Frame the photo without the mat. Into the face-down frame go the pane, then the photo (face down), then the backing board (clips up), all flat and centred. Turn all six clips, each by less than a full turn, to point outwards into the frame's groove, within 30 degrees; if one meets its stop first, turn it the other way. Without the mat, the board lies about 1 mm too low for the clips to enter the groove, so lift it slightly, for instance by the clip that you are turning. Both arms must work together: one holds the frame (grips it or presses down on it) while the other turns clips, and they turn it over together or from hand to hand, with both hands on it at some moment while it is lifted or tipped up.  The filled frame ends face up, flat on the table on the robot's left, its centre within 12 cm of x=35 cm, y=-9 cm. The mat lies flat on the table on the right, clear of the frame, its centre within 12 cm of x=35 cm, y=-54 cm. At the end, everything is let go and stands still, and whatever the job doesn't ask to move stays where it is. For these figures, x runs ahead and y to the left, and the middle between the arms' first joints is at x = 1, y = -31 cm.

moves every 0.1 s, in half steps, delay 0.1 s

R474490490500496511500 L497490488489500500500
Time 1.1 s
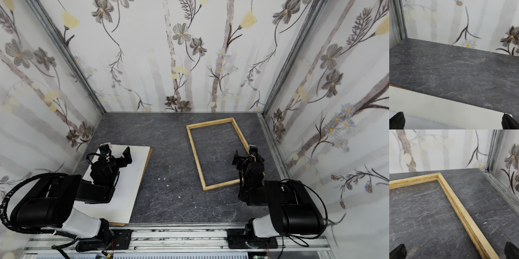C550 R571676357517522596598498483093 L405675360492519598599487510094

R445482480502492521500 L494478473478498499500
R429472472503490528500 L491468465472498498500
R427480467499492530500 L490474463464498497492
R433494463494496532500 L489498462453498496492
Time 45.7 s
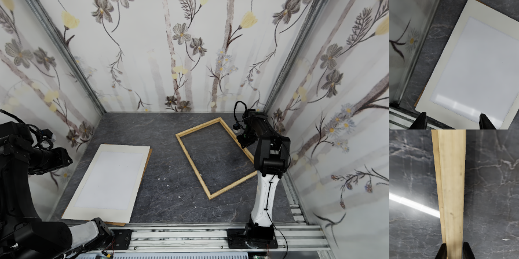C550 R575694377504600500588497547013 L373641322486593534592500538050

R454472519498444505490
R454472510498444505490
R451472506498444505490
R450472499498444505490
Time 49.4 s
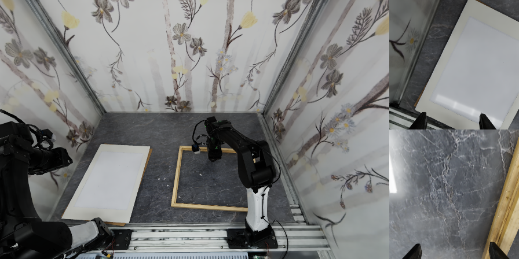C550 R526691359494600502496498600062 L373641322486593534592500538050

R443472476508512510500
R440472477508512512500
R439472479508514512500
R430474471507514514500
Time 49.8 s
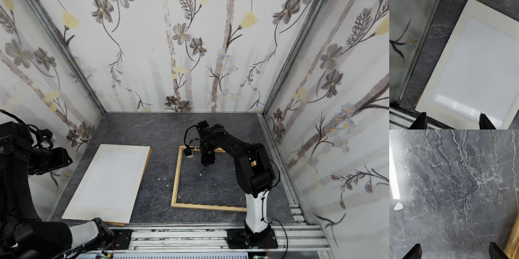C550 R516691352491600502496498600062 L373641322486593534592500538050

R442474478506512511500
R438472477507512514500
R436472478507514514500
R428472470507514514500
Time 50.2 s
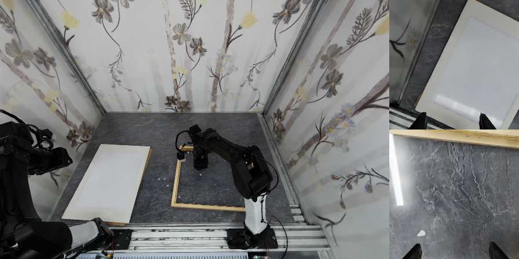C550 R507691346488599501496498600062 L373641322486593534592500538050

R439472479508512512500
R438472477507512514500
R436472478506514516500
R431472473506514516500
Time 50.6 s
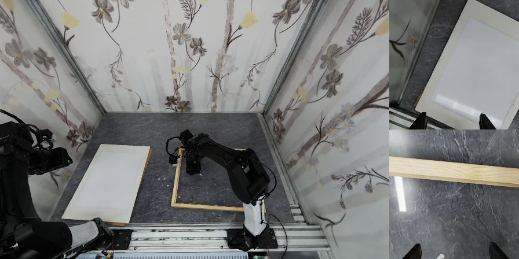C550 R497691340485599501497498600062 L373641322486593534592500538050

R437472480507512514500
R444472483507512514500
R454472490505514513500
R457472494505514513500
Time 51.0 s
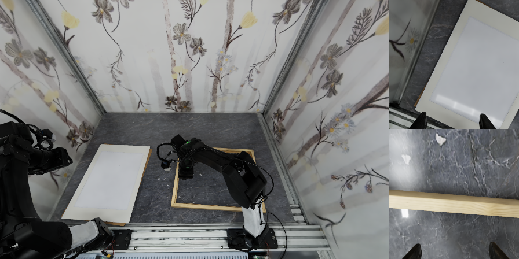C550 R488691334482598502497498600062 L373641322486593534592500538050

R462474496505514513500
R462474496505512513500
R467474500506510511500
R471474502506510511500
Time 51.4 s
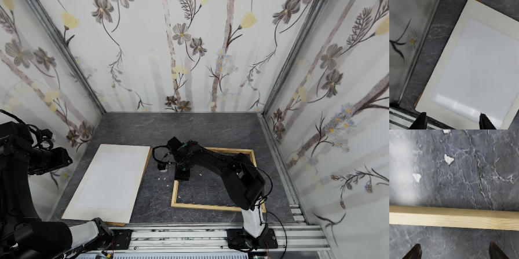C550 R484691331480598502499498600062 L373641322486593534592500538050

R472474503506510511500
R472474505506510511500
R470476504506508511500
R475476506505508509500
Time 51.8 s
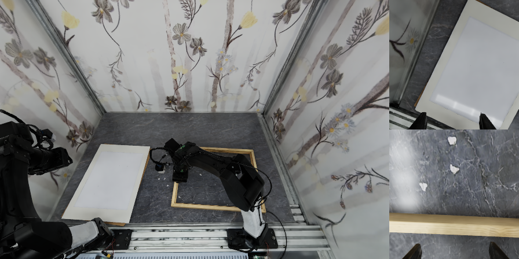C550 R482691330479598502500498600062 L373641322486593534592500538050

R480476511505508509500
R483476512505508509500
R484476515505508509500
R484476515505508509500
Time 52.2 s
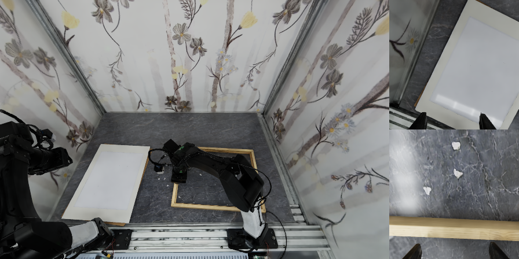C550 R481691329479598502500498600063 L373641322486593534592500538050

R484476515505508509500
R484476515505506509500
R487478514505504509500
R491482511506504507500
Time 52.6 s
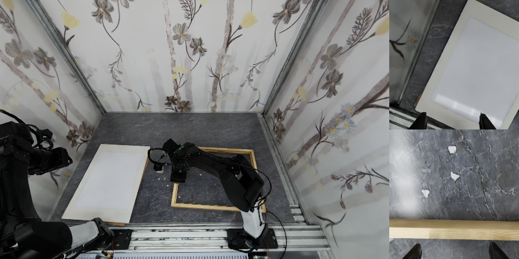C550 R480690329478597503502497600063 L373641322486593534592500538050

R496486505
R497490501
R501494503
hold
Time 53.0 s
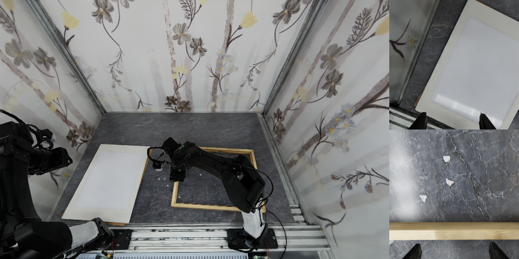C550 R478688331475597505504495600063 L373641322486593534592500538050

R504504500
R503506497
R503506497
R503504499
R504504500
R504506500
R503504499
R503504497
R503504497
R504504500
R504504500
R503504499
R503504499
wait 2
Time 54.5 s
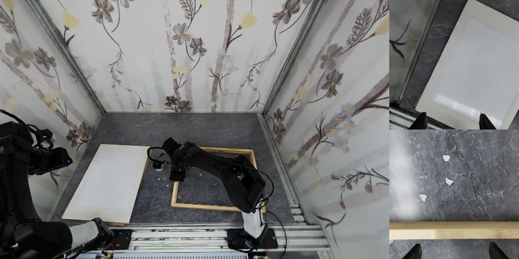C550 R479688330475597506504495600063 L373641322486593534592500538050

hold
R495494498497516497495
R491486496495532496495
R480480491495546496491
R466474489495552498493
R453476483496558498490
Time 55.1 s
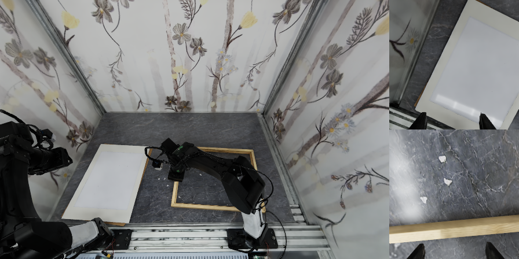C550 R477686329478597508517496599054 L373641322486593534592500538050

R447484481495562498493
R443498476495564498491
R439506475494564495494
R435510473495566498500
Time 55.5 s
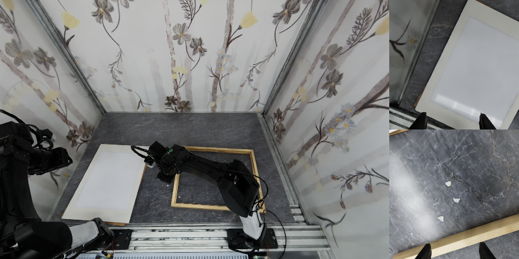C550 R468682325479597513541497591042 L373641322486593534592500538050

R429506472496566498500
R428508470497568501500
R425510471499568502500
R428516470498568504500
